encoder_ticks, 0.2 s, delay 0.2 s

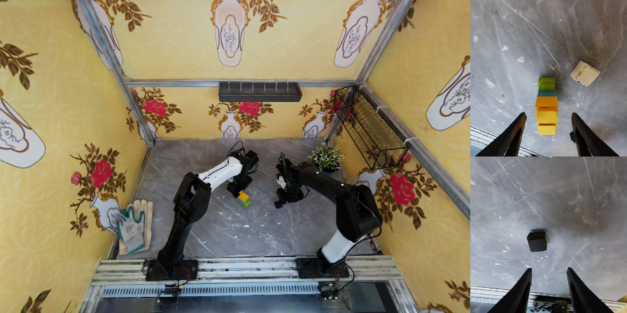R joints 22 97 67 -62 -1 8, 265 -197 69, -3 -2 -100, 25 -97 1, 53. L joints -41 126 106 -69 1 -90, 324 24 72, 1 -2 -100, 76 -65 2, 67. Camera -133 58 885, 64 -1 -77, -2 -100 0
2298,3157,2809,1344,2041,2136,53,1582,3478,3256,1258,2057,1023,67

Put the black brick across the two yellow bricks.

2338,3217,2818,1407,2041,2118,54,1587,3475,3372,1136,2058,1044,68
